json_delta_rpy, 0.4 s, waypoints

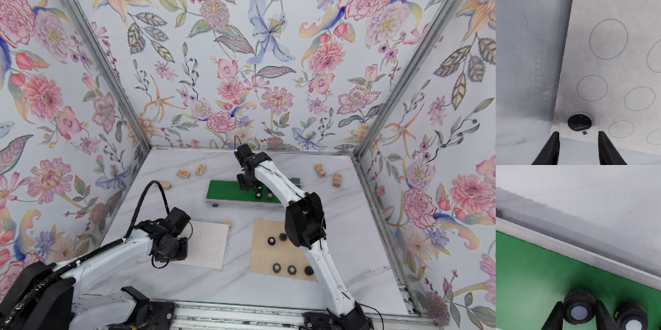R 474 -1 64, 27 13 -95, 35 -94 -3, 29. L 181 237 31, 10 2 -100, 18 -98 0, 37. Camera -44 -36 809, 65 4 -76, 6 -100 -1

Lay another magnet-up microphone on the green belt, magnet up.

{"right": {"position": {"x": 0.3, "y": 0.2, "z": 0.5}, "rotation": {"roll": 0.1, "pitch": -0.3, "yaw": -0.3}, "grip": 0.45}, "left": {"position": {"x": 0.8, "y": 0.2, "z": -4.1}, "rotation": {"roll": -0.2, "pitch": 0.5, "yaw": 0.0}}}
